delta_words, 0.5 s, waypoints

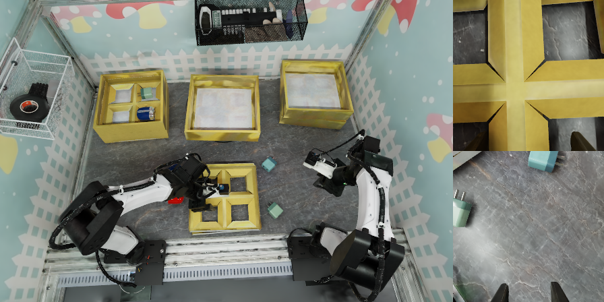R 302 841 321, -36 90 23, 51 -1 86, 28. L -55 945 287, 52 86 -2, -1 -1 -100, 62. Camera 979, 0 89 45, 100 0 0

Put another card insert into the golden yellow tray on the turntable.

R near 1 tipaway 0 open 1 L down 4 away 6 tipaway 1 ccw 2 tipleft 1 open 1
